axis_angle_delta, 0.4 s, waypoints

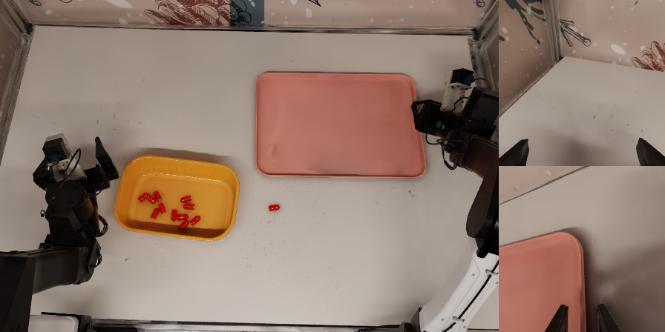R 523 -393 26, 76 22 -62, -3 -93 -37, 23. L 359 342 120, 93 31 -22, 32 -95 1, 88. Camera 5 -7 930, 37 1 -93, 2 -100 0

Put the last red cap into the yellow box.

right position: 0.4 -2.4 5.1; rotation: -0.56 -0.82 0.09 3.0; gripper: 2.4
left position: 0.0 0.0 0.0
